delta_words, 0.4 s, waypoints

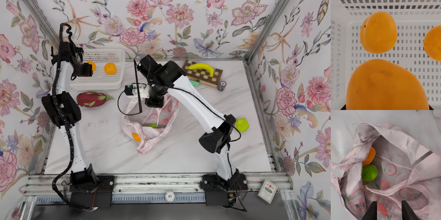R -68 679 386, -32 94 11, 5 -10 99, 30. L -458 832 665, -5 89 45, 100 4 3, 68. Camera 931, -1 89 46, 100 1 0

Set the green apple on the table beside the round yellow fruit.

R close 1 L right 7 down 47 near 1 tipnear 3 cw 1 tipright 3 close 5
